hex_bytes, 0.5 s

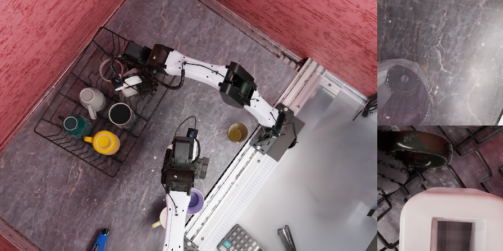R -181 1237 331, -43 88 -20, -41 1 91, 74. L 1 1190 68, 13 95 27, 97 -6 -24, 94. Camera 1352, 0 99 15, 100 0 0

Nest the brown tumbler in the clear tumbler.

8287CD4EE7C27F48A83309AB9CF8C1836800825000
